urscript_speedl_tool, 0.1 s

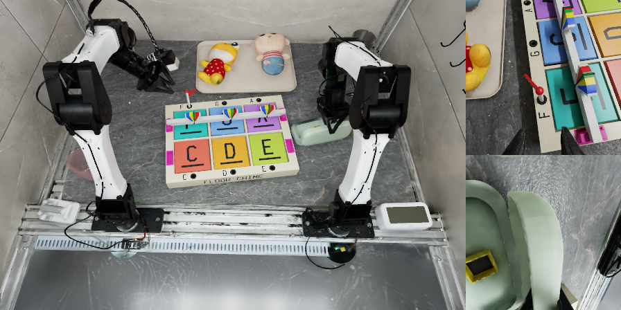R 313 749 478, 11 88 -46, 18 -48 -86, 16. L -195 689 592, 68 73 -2, -4 1 -100, 28. Camera 840, 0 89 45, 100 -1 0

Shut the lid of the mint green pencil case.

speedl(in_tool([0.003, 0.014, -0.050, 0.41, 0.02, 0.02]), a=5) # right
rq_move(175) # right
speedl(in_tool([0.000, 0.000, 0.000, 0.00, 0.00, 0.00]), a=5) # left
rq_move(174) # left
